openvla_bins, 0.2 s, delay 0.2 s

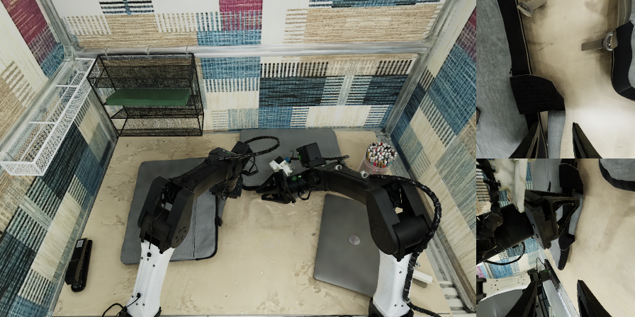R 77 110 894, -90 32 30, 44 57 69, 40. L -48 120 994, -13 44 89, 98 18 5, 36. Camera 876, -3 -64 -77

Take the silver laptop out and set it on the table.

128 128 128 128 128 128 112 129 130 130 128 128 128 97
